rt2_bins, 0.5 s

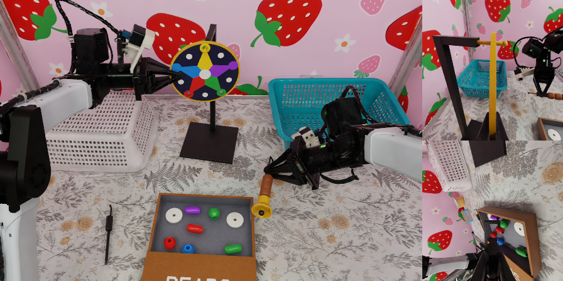R 335 -129 137, 18 79 -59, -29 -53 -80, 14. L 501 85 272, 9 -99 -5, -100 -10 1, 5. Camera -119 0 714, 69 1 -73, 1 -100 0

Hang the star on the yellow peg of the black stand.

0 128 128 128 128 128 128 255 128 128 128 128 128 128 255
